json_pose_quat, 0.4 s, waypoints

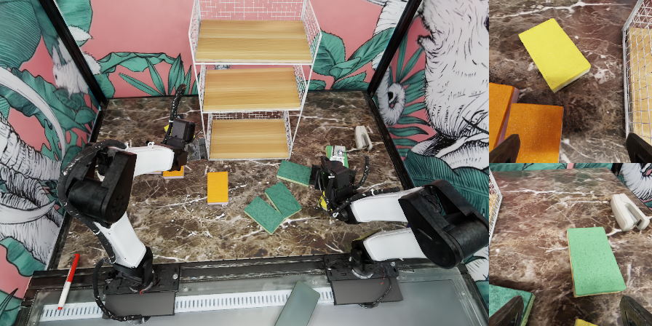R 298 -276 70, 85 -24 -48, -24 -97 5, 86. L 408 202 73, 69 6 -72, 9 -100 0, 92. Camera -190 38 838, 57 -4 -82, -6 -100 0
{"right": {"position": [0.298, -0.276, 0.070], "rotation": [0.085, 0.854, -0.090, 0.505], "gripper": 0.086}, "left": {"position": [0.408, 0.202, 0.073], "rotation": [0.018, -0.926, -0.039, -0.374], "gripper": 0.092}}

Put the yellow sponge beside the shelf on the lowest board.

{"right": {"gripper": 0.085}, "left": {"position": [0.484, 0.214, 0.042], "rotation": [0.027, -0.937, -0.078, -0.339], "gripper": 0.093}}
